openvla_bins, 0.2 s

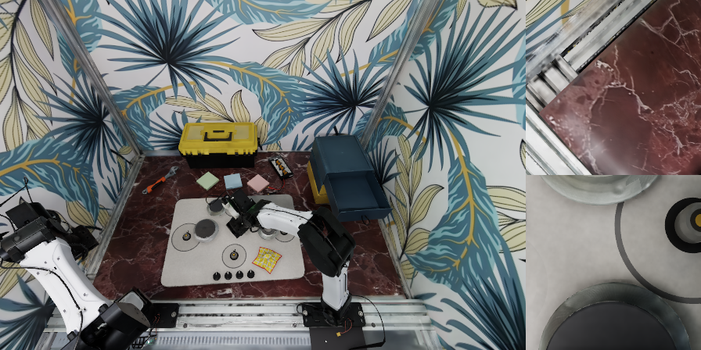R -94 191 915, -34 31 89, 67 -58 46, 71. L -520 215 665, -29 37 88, 68 -57 46, 52. Camera 888, 1 -62 -78

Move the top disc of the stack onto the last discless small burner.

128 128 128 128 128 128 193 128 128 128 128 128 128 142
